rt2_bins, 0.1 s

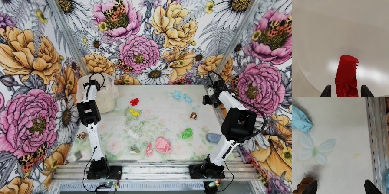R 439 -417 130, 40 -11 -91, -13 -99 6, 63. L 486 437 44, 5 4 -100, 23 -97 -3, 40. Camera -128 56 880, 64 0 -77, 0 -100 -1

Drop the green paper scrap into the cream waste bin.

0 128 128 128 128 128 128 82 128 128 128 128 128 128 143
